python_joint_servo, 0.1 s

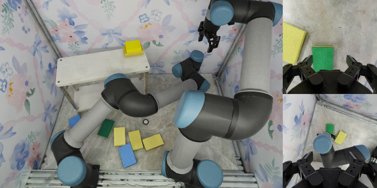R joints -195 -81 65 -75 -90 56, 560 -318 450, 1 0 -100, -95 -32 0, 85. L joints -235 -32 45 -103 -90 200, 588 -311 65, -1 0 -100, 97 26 -1, 85. Camera -147 -28 1034, 57 3 -82, 3 -100 -2
right.servo_j([-3.402, -1.415, 1.142, -1.302, -1.572, 0.980])
right.gripper.move(0.085)
left.servo_j([-4.104, -0.564, 0.785, -1.790, -1.574, 3.487])
left.gripper.move(0.085)

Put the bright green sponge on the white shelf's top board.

left.servo_j([-4.142, -0.452, 0.569, -1.685, -1.574, 3.465])
